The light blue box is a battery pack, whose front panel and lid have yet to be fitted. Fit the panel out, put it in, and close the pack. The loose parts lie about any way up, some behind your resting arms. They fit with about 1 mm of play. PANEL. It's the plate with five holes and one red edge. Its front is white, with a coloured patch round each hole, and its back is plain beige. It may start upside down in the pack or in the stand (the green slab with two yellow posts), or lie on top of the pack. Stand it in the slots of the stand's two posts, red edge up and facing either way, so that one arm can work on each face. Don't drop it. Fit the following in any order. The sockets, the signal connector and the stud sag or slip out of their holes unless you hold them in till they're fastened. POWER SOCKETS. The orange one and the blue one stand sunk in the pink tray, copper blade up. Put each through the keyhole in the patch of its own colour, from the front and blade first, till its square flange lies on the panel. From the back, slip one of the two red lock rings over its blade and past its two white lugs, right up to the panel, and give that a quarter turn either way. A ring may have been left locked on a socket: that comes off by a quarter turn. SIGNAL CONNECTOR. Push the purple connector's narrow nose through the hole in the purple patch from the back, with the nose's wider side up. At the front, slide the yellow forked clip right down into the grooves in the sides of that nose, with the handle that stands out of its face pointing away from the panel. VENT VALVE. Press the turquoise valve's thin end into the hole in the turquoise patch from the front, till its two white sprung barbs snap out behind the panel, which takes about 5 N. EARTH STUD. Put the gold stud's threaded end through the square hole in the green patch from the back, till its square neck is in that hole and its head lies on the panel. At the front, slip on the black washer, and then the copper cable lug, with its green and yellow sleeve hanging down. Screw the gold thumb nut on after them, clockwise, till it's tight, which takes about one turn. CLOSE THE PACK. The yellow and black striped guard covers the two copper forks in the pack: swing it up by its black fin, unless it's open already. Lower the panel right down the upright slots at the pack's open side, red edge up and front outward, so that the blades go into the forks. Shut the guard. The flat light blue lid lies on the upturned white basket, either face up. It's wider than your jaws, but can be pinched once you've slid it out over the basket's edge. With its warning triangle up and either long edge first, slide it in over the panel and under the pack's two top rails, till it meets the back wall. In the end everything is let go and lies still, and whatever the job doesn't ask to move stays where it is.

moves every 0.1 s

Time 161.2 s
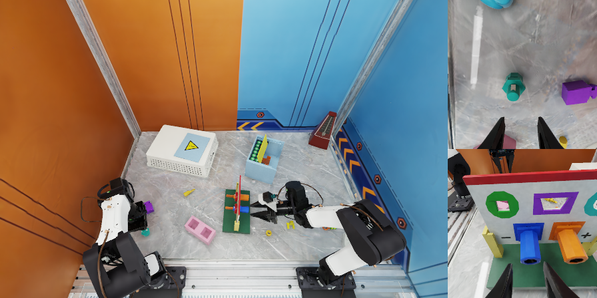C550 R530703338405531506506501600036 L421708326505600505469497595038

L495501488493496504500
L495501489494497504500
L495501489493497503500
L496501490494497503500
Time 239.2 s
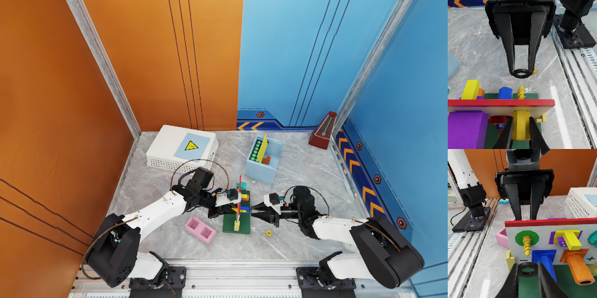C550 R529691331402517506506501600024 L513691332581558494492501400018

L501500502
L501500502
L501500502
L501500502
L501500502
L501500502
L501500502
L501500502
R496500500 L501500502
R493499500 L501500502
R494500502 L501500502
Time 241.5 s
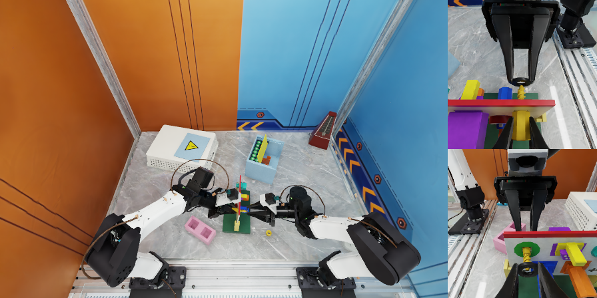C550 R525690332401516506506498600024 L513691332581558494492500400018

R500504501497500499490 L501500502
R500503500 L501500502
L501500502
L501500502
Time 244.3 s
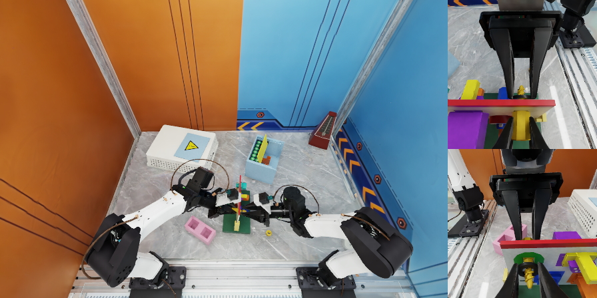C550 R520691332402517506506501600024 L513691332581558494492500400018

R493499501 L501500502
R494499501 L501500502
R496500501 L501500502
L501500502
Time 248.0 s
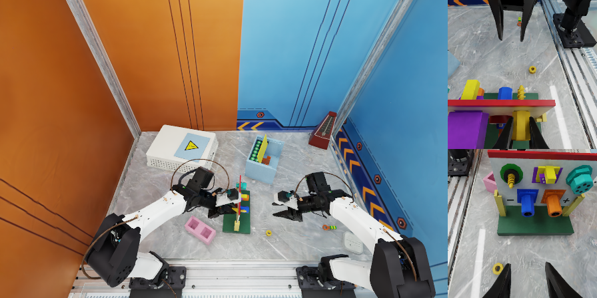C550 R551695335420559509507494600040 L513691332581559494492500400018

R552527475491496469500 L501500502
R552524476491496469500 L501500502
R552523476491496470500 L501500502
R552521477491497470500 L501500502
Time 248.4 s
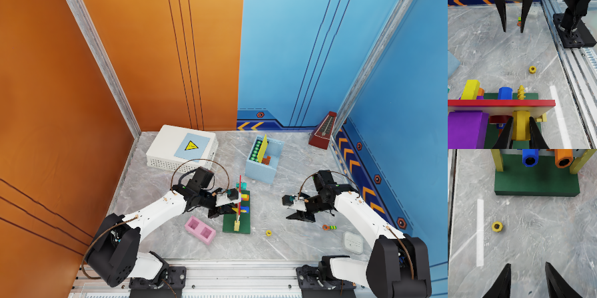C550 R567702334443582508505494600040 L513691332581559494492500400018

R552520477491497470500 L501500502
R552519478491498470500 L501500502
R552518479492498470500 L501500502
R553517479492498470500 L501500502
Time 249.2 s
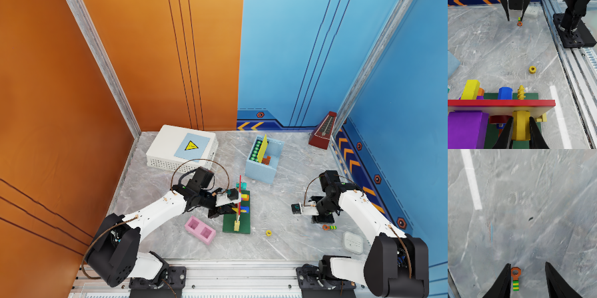C550 R593709333492600506501494600040 L513691332581559494492500400018

R532513478491499482500 L501500502
R530513479491499484500 L501500502
R527511480492499486500 L501500502
R520509480492499490500 L501500502
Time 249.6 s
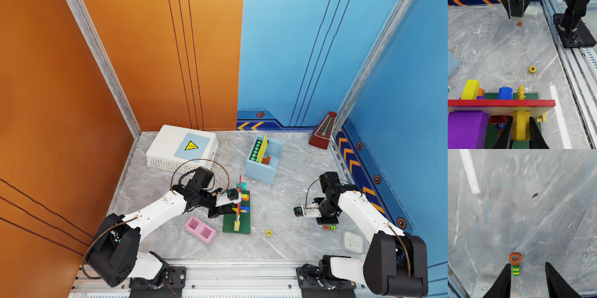C550 R600711332507600505501495600040 L513691332581559494492501400018

R517508480492499491500 L501500502
R515508480492499492500 L501500502
R515509479492500492500 L501500502
R515509479492500493500 L501500502
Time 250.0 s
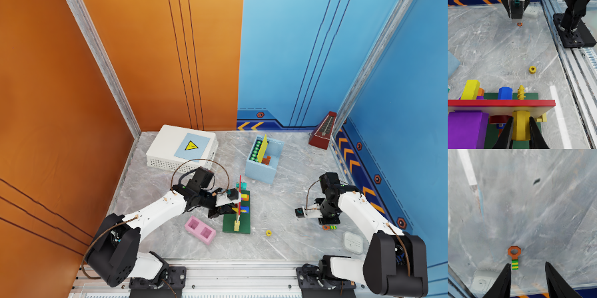C550 R603712332513599505500495600040 L513691332581559494492501400018

R515508479492500493500 L501500502
R515508480492500493500 L501500502
R511507480492499494500 L501500502
R508507480492499496500 L501500502
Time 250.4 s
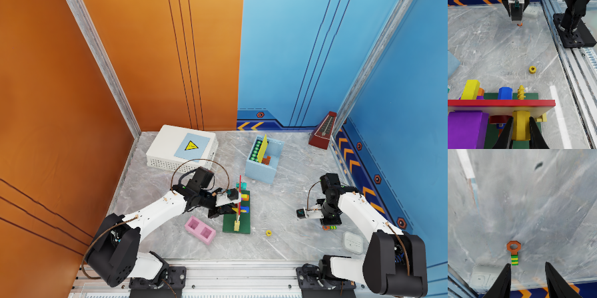C550 R606713332518598505501495600040 L513691332581559494492501400018

R506506479491499498500 L501500502
R505506479491499498500 L501500502
R504506479491499499500 L501500502
R504506479492500499500 L501500502
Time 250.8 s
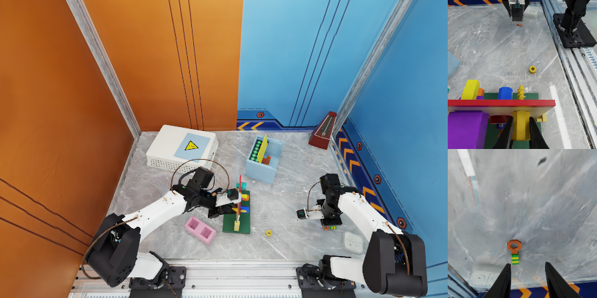C550 R607713331520598504500496600040 L513691332581559494492501400018

R503505481492500499500 L501500502
R502503485494500499500 L501500502
R501500491496500500500 L501500502
R500500495 L501500502
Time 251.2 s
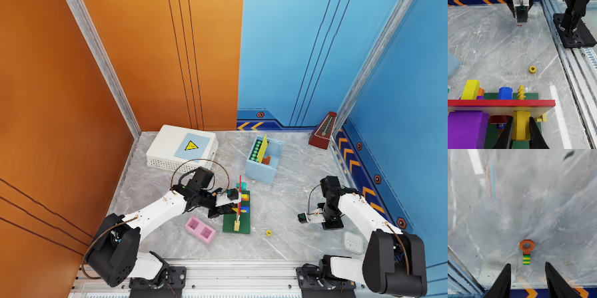C550 R607714327520598498500502600040 L513691332581559494492501400018

L501500502
L501500502
L501500502
L501500502
L501500502
L501500502
L501500502
L501500502
R502509502501501496500 L501500502
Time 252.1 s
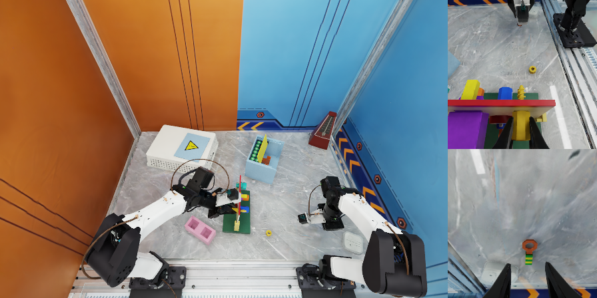C550 R607714327520598497500503600040 L513691332581559494492501400018

R505518503501503492500 L501500502
R508524504501505491500 L501500502
R509524507502505490500 L501500502
R509518510505504493500 L501500502
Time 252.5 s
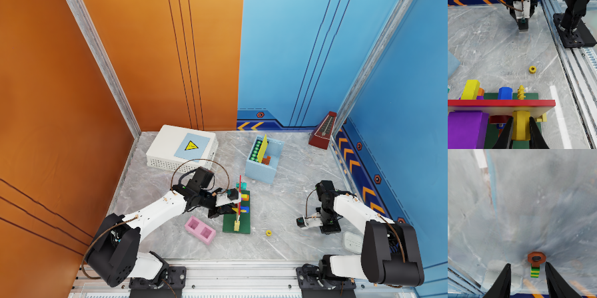C550 R609721325527596493503506600040 L513691332581559494492501400018

R507514510505503495500 L501500502
R506509509505502497500 L501500502
R505508508504502498500 L501500502
R504505505503501498500 L501500502
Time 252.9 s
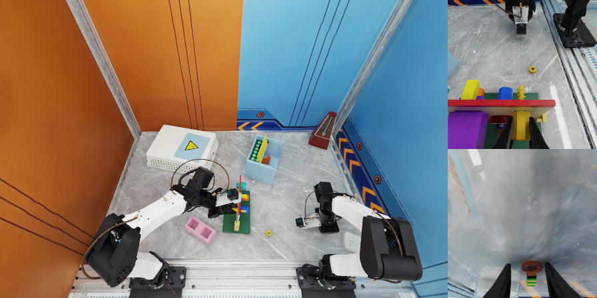C550 R610724327529596496504504600040 L513691332581559494492501400018

R503504504 L501500502
R503502503 L501500502
R502502503 L501500502
R502502502 L501500502
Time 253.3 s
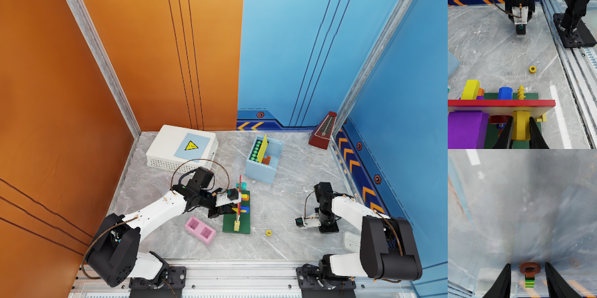C550 R610724327529596497504502600040 L513691332581559494492501400018

R502502502 L501500502
R502501501501501499460 L501500502
R501501501500501499460 L501500502
R500501499500501500478 L501500502
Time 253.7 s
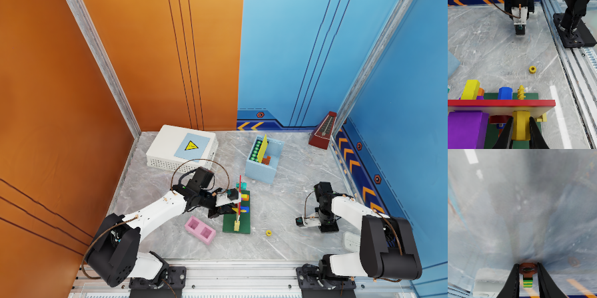C550 R610725328530595498504501600022 L513691332581559494492501400018

R500501499500501500478 L501500502
R500501499500501500478 L501500502
R500490499 L501500502
R500478499 L501500502
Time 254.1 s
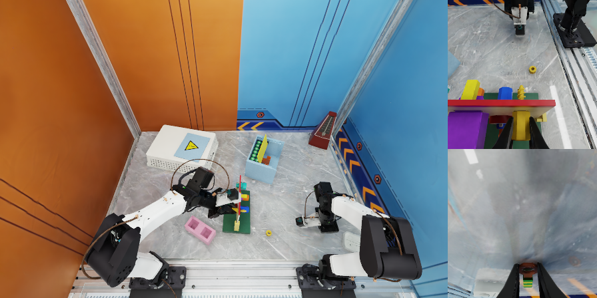C550 R610724327530595497505502600022 L513691332581559494492501400018

R500467499 L501500502
R500457503 L501500502
R500466502 L501500502
R500479497 L501500502
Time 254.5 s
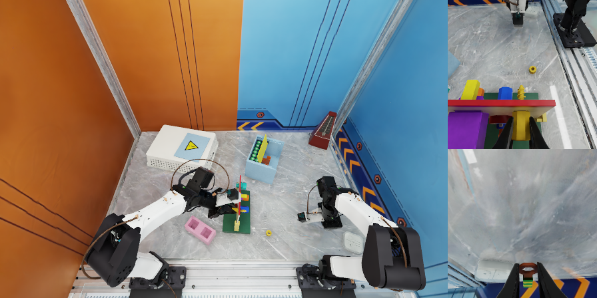C550 R611716329530595498505500600022 L513691332581559494492501400018

R499490494 L501500502
R500491497 L501500502
R500491500 L501500502
R500491501 L501500502
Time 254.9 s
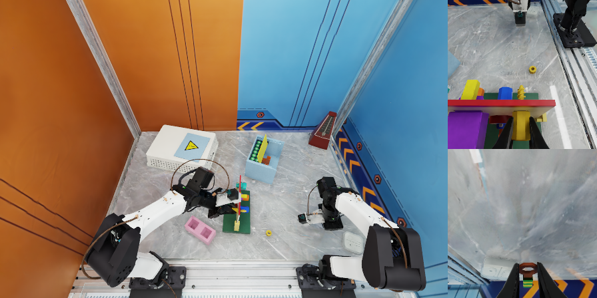C550 R610715327530595495505503600022 L513691332581559494492501400018

R500492503 L501500502
R500494503 L501500502
R500497502 L501500502
L501500502
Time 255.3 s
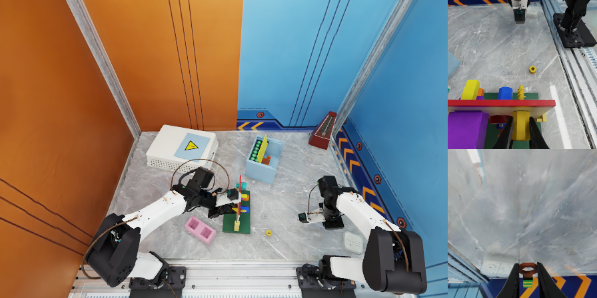C550 R610713327530595497505502600022 L513691332581559494492501400018

L501500502
L501500502
L501500502
R491498501500500505490 L501500502
R483496501501500510490 L501500502
R470493502501500518490 L501500502
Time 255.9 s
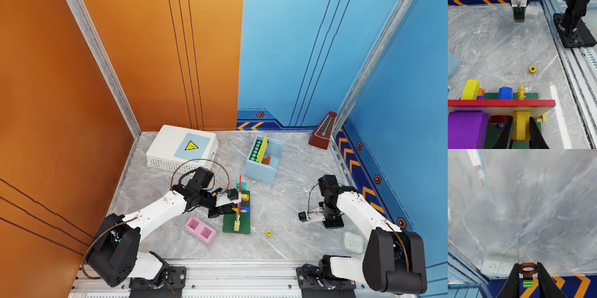C550 R609712328527596498505501600022 L513691332581559494492501400018

R461492500501500524490 L501500502
R453492499500500527490 L501500502
R449492498500500529490 L501500502
R447492497499500530490 L501500502
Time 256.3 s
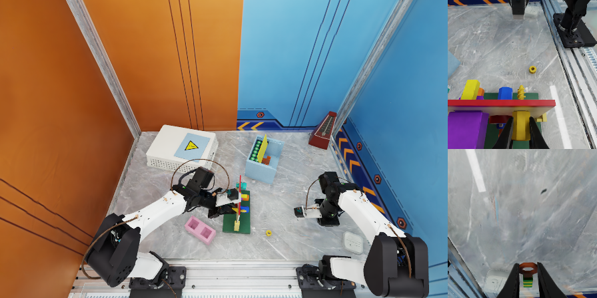C550 R600709329508600500505500600022 L513691332581559494492501400018

R447491498500500531490 L501500502
R447489498500500531490 L501500502
R446488499500500532490 L501500502
R446487500501500532490 L501500502
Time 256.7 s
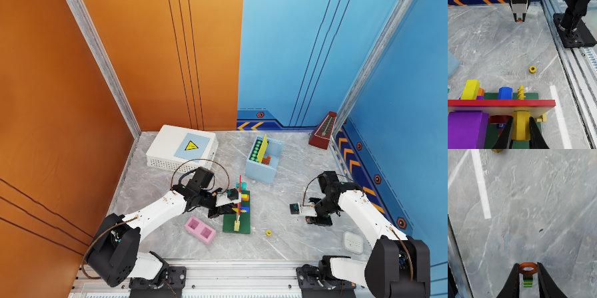C550 R585707329479598501505501600022 L513691332581559494492501400018

R445486501501501532490 L501500502
R445485501501501533490 L501500502
R445486502501501533490 L501500502
R446487502501501533490 L501500502
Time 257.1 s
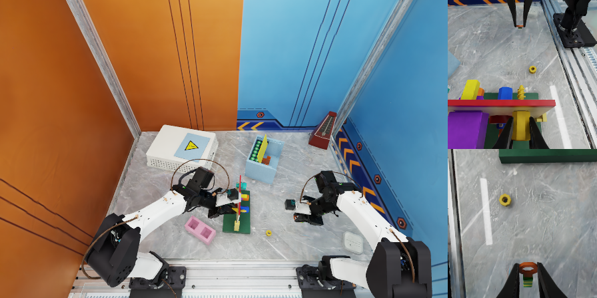C550 R572703329454589502506500600022 L513691332581559494492501400018

R446487501501500533490 L501500502
R446485502502501533490 L501500502
R447483503502501534490 L501500502
R447482503502501534490 L501500502
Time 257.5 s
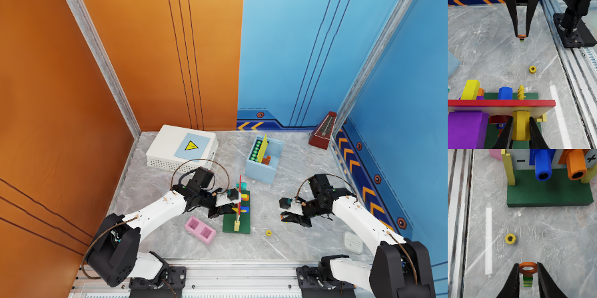C550 R560701329435576503506501600022 L513691332581559494492501400018

R448481505502501534490 L501500502
R449480505502500534490 L501500502
R452477507503500533490 L501500502
R465479507503500526490 L501500502
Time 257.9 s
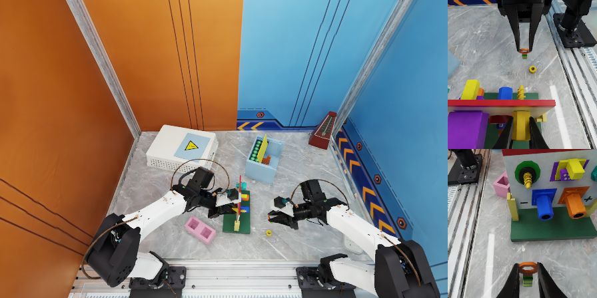C550 R545699329416554505508503600022 L513691332581559494492501400018

R469478507504500524490 L501500502
R471478506504499523490 L501500502
R475482503504498519490 L501500502
R477482503504498518490 L501500502
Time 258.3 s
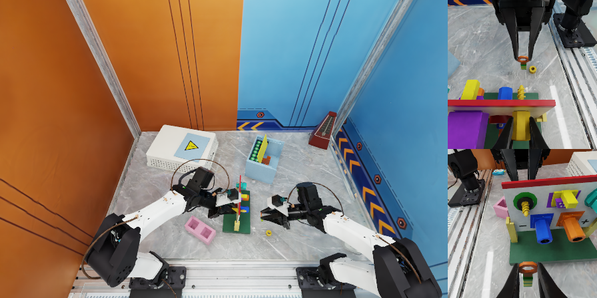C550 R538696331408539508510503600022 L513691332581559494492501400018

R479483503504498516490 L501500502
R481487500502497515490 L501500502
R485488499502497512490 L501500502
R487488500503497511490 L501500502
